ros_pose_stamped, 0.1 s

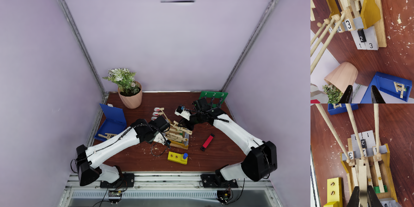R 282 -78 195, 15 69 -71, 92 -36 -16, 10. L 222 97 218, 54 -2 -84, -71 53 -46, 24. Camera -123 67 884, 64 1 -77, 0 -100 -1
right_pose: {position: {x: 0.2817, y: -0.0781, z: 0.1951}, orientation: {x: -0.782, y: -0.494, z: -0.264, w: 0.272}}
right_gripper: {position: 0.0097}
left_pose: {position: {x: 0.2224, y: 0.0971, z: 0.2182}, orientation: {x: -0.466, y: 0.840, z: -0.142, w: 0.240}}
left_gripper: {position: 0.0238}

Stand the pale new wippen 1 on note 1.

right_pose: {position: {x: 0.3196, y: -0.0835, z: 0.1471}, orientation: {x: -0.741, y: -0.569, z: -0.318, w: 0.161}}
right_gripper: {position: 0.0000}
left_pose: {position: {x: 0.2353, y: 0.1581, z: 0.1791}, orientation: {x: -0.505, y: 0.840, z: -0.075, w: 0.182}}
left_gripper: {position: 0.0241}
